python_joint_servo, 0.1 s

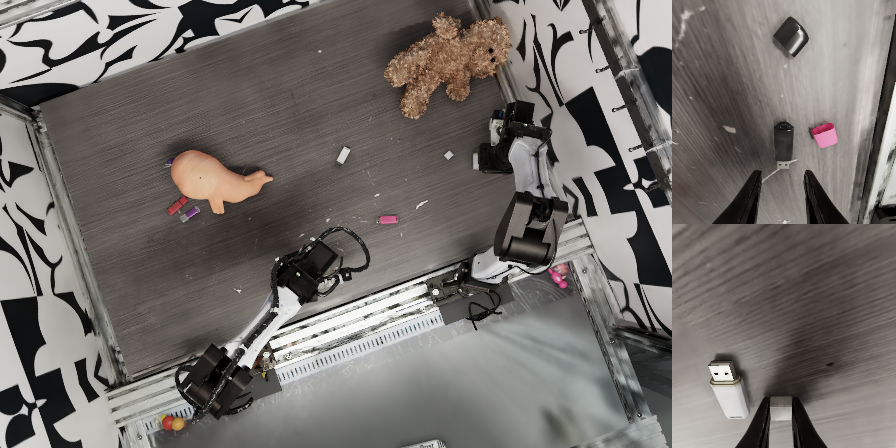R joints -32 104 62 -53 0 -10, 243 -457 13, -7 3 -100, -37 -93 -1, 15. L joints -58 95 58 -53 -2 43, 139 77 41, 0 4 -100, -98 20 1, 33. Camera 172 -28 1389, 5 -1 -100, -34 -94 0
right.servo_j([-0.565, 1.813, 1.088, -0.917, 0.007, -0.175])
right.gripper.move(0.015)
left.servo_j([-1.019, 1.658, 1.021, -0.933, -0.032, 0.747])
left.gripper.move(0.033)

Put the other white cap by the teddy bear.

right.servo_j([-0.572, 1.817, 1.100, -0.864, 0.003, -0.191])
right.gripper.move(0.007)
left.servo_j([-1.024, 1.650, 1.033, -0.929, -0.016, 0.753])
left.gripper.move(0.034)
